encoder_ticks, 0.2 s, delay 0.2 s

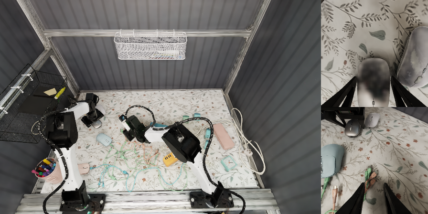R joints 49 129 83 6 0 -1, 381 136 36, 49 57 -65, 76 -65 1, 41. L joints 4 126 91 -40 -13 -44, 468 371 14, 22 25 -94, 75 -67 0, 74. Camera -124 -63 885, 63 -1 -78, -2 -100 0
2603,3518,2991,2121,2052,2032,41,2089,3486,3084,1592,1896,1551,74

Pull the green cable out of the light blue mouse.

2624,3355,2928,2040,2057,2038,42,2073,3416,3089,1498,1901,1529,74
